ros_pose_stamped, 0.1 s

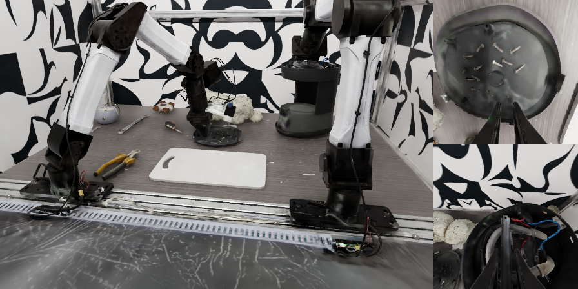R 506 -257 260, 82 4 -57, 5 -100 0, 22. L 386 55 33, 22 -13 -97, -98 2 -22, 16. Camera -550 -138 393, 91 15 -39, 16 -99 0
right_pose: {position: {x: 0.5056, y: -0.2572, z: 0.2597}, orientation: {x: -0.887, y: -0.023, z: -0.462, w: 0.010}}
right_gripper: {position: 0.0222}
left_pose: {position: {x: 0.3861, y: 0.0546, z: 0.0327}, orientation: {x: -0.690, y: 0.712, z: -0.124, w: 0.032}}
left_gripper: {position: 0.0161}

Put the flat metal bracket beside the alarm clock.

right_pose: {position: {x: 0.5045, y: -0.2562, z: 0.2526}, orientation: {x: -0.885, y: -0.022, z: -0.465, w: 0.012}}
right_gripper: {position: 0.0232}
left_pose: {position: {x: 0.3654, y: 0.0659, z: 0.0762}, orientation: {x: -0.684, y: 0.710, z: -0.165, w: -0.028}}
left_gripper: {position: 0.0228}
